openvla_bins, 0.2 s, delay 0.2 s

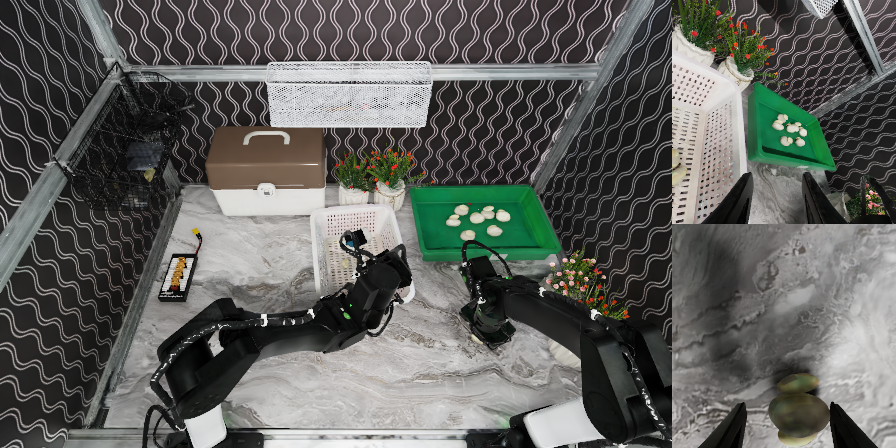R 345 250 897, 20 49 85, 52 68 -52, 60. L 126 61 824, 39 -57 72, 69 -34 -64, 37. Camera 884, 0 -63 -78

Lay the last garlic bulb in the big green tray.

128 128 128 128 128 128 113 128 128 128 128 128 128 97
